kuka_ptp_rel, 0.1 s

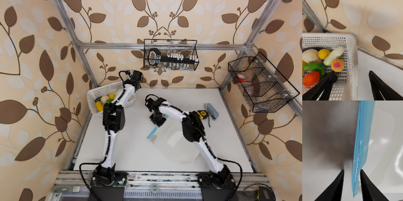R joints 43 145 127 -72 0 81, 356 23 18, -1 0 -100, -63 -78 1, 36. L joints -15 136 128 -43 -29 -32, 604 232 165, 66 33 -68, 45 -89 0, 77. Camera -123 62 889, 63 1 -78, 1 -100 0

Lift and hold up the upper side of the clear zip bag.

R: PTP_REL {A1 0.00, A2 0.08, A3 -0.30, A4 0.41, A5 0.00, A6 0.00}
R: GRIP(35.3)
